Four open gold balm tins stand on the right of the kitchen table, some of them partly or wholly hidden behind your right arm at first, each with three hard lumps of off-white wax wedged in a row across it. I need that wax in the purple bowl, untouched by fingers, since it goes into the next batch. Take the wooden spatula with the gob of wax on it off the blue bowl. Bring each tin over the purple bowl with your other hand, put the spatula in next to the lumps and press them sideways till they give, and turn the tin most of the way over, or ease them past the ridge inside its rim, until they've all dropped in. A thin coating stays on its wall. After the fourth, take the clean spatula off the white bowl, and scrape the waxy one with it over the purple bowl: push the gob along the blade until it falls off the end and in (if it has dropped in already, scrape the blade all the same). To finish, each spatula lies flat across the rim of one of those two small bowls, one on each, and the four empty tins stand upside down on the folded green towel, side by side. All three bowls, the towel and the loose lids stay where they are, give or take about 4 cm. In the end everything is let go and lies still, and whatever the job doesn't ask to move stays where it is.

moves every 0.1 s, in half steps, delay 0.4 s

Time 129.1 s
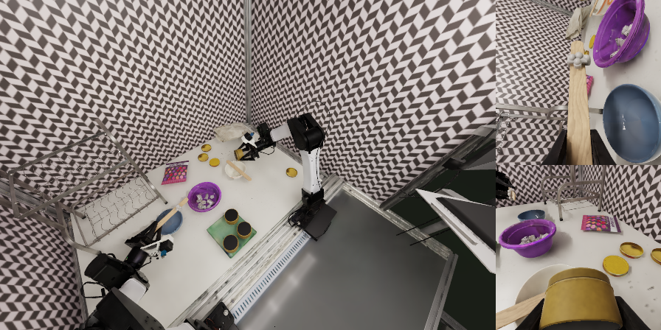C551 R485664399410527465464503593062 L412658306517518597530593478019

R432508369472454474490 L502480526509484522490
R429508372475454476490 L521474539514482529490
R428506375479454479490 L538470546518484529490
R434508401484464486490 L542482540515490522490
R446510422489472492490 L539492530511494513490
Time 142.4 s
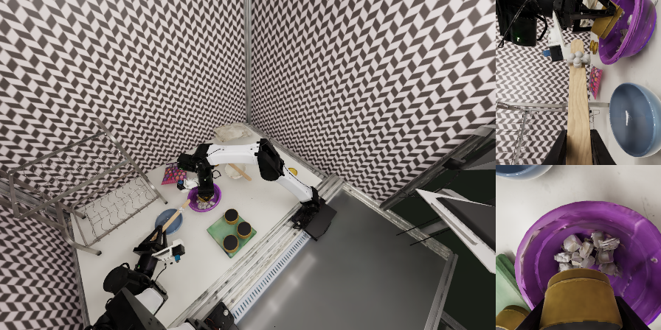C551 R451672345488598486476510597062 L417657303503509600517598490019

R501476520513504505490
R501476520514504506490
R500476518514504506490
R500476518512504505490
R497478512507502505490
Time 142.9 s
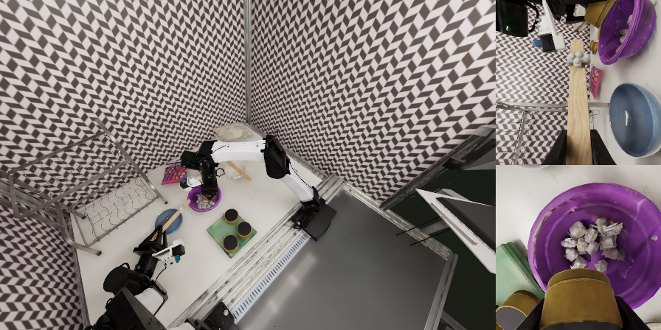C551 R454668345488598487476510597062 L418657303504509599517598490019

R497488508
R496496502
hold
hold
hold
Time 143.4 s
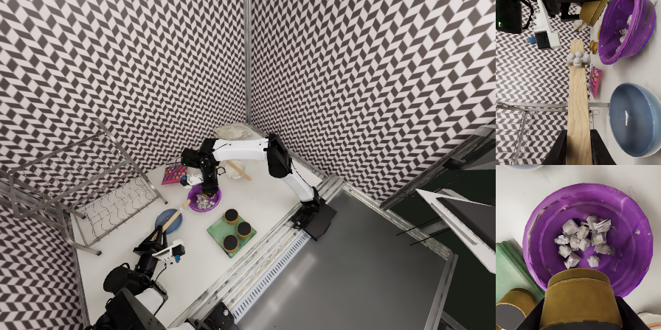C551 R455665347486599492478504597062 L418657303504509599517598490019

hold
hold
hold
hold
hold
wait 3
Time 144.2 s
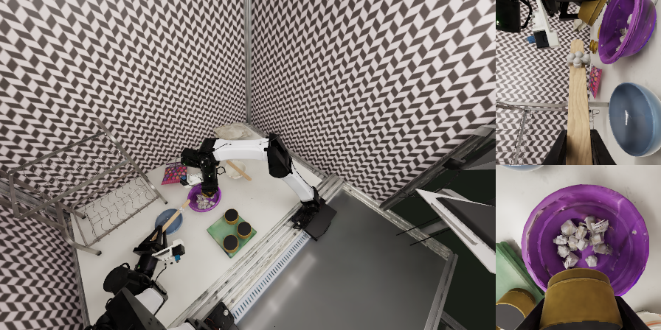C551 R455665347485599493478504597062 L417657303503509600517598490019

R522494496507478497490
R544484494515456490490
R565476473524434486490
R579472448531420481490
R572484420533412477490
R561498410532410475490
R547516413533410473490
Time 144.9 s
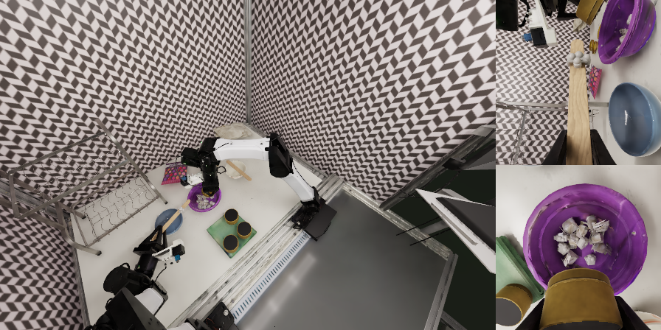C551 R456663347485599495469500595062 L417657303503510599517598490019

R540526418535412472490
R527536422537412471490
R512546425538412473490
R497568430536416474490
R494582436535420476490
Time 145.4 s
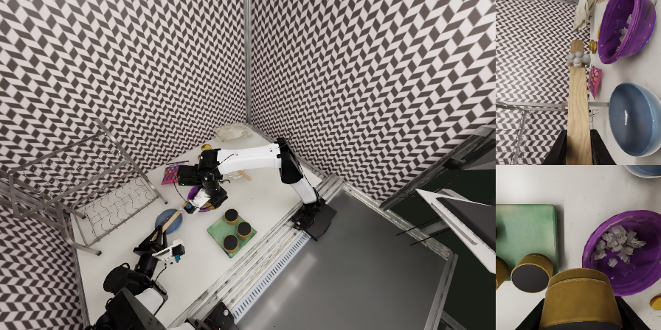C551 R463658330490599505428490569062 L417657303503510599517598490019

R499588465524448481490
R498588487514474489490
R506580508511492490490
R511580517510498488490
R516570519512498488490
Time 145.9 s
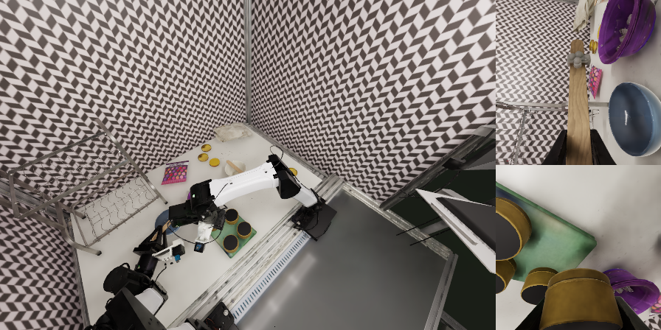C551 R463664311493598518403489520062 L417657303503510599517598490019

R520564519511498486490
R520552519511498486490
R519544517509498487490
R519538515509498487490
R519538517509498487490
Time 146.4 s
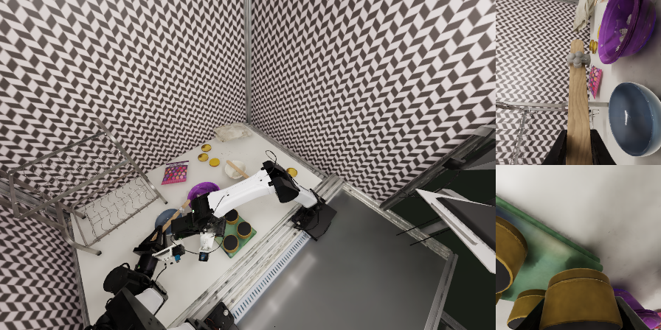C551 R463674307492597521401490509062 L417657303503510599517598490019

R519538517509498487490
R521538516509498487490
R519532515509498487490
R512520512506498490490
R506506508
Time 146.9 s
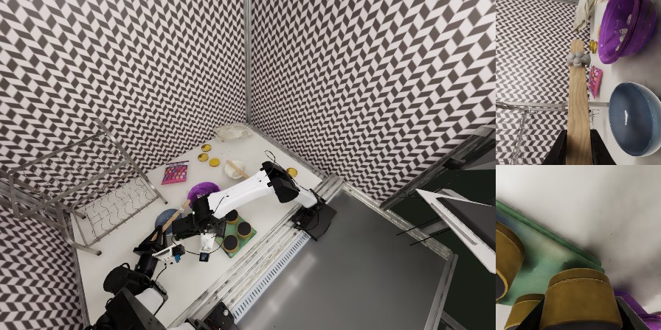C551 R462676307492597521401490509062 L417657303503510599517598490019

R504496505
R505494502
R504496500
R502496499
R502496499
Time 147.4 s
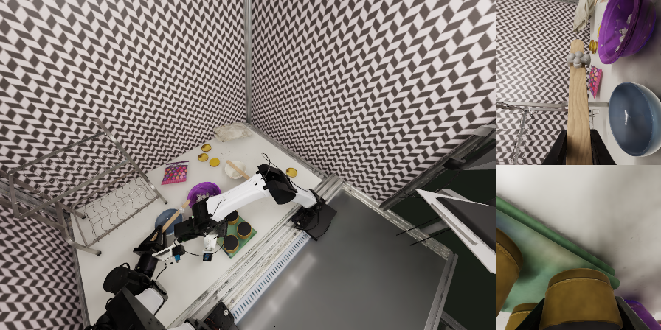C551 R464681309497597525400495507062 L417657303503510599517598490019

R499496498
R499496498
R497496499
R496496497
R496496497
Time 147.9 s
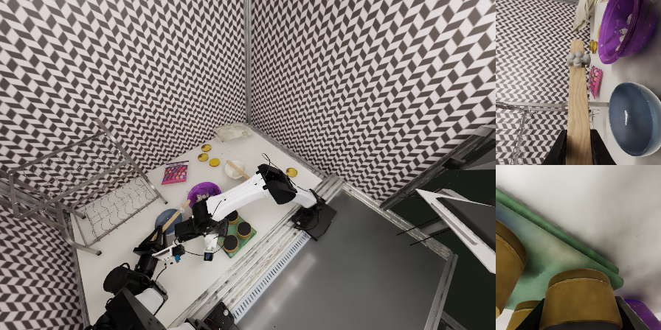C551 R465681309499597526400497507062 L417657303503510599517598490019

R497496499
R496496497
R496504497
R496510497
R497510499499500503516
R497510499499500503516
R499510498499500503515
R500510500
R502510499
R499506498
R496462497497504504500
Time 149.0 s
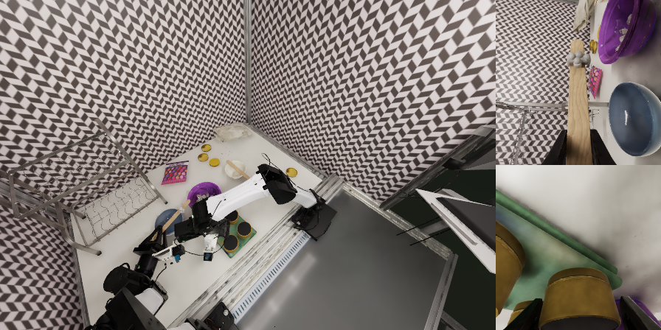C551 R465681309498597525400496507076 L417657303503510599517598490019

R493420495498506505500
R489404519487526528500
R491406540478546551500
R516430570473566560500
R510442575467576569500
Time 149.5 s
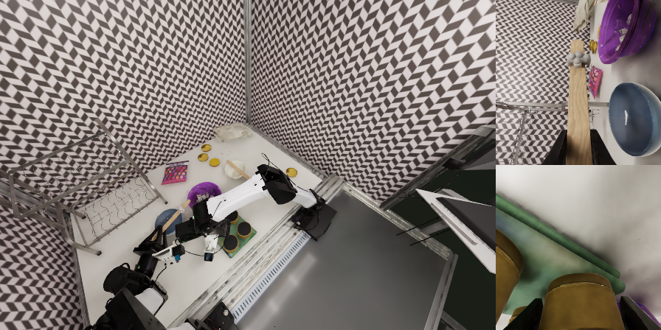C551 R465681309498597525400496507077 L417657303503510599517598490019

R505456569465580575500
R503464565463578576500
R501464566464578577473
R501460571465578579473
R499456572464580582485
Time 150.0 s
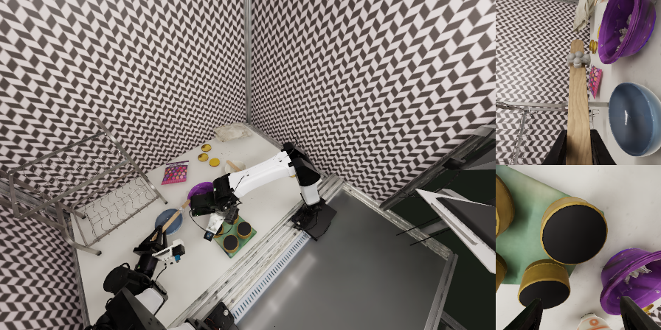C551 R471668322480596521411473538077 L417657303503510599517598490019

R501454575466580581500
R500454578467580583500
R503454583467580583500
R507454588470580584500
R511452590470580586500
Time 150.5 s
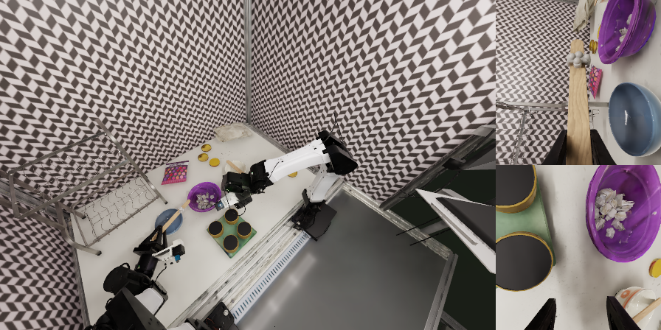C551 R481667337457588521449457574051 L417657303503510599517598490019

R511450590473580586500
R512448594474580588500
R515450595476580587500
R521454594475578586500
R518472574481562567500
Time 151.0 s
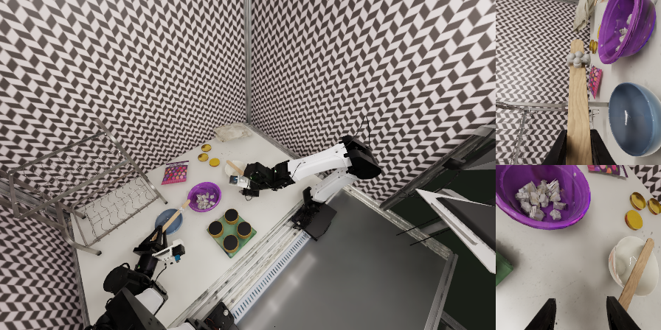C551 R491666354438569536514465593051 L417657303503510599517598490019

R516488555488548548500
R502484532494530534500
R494480521499518525500
R490472516502512521500
R489472514502508519500
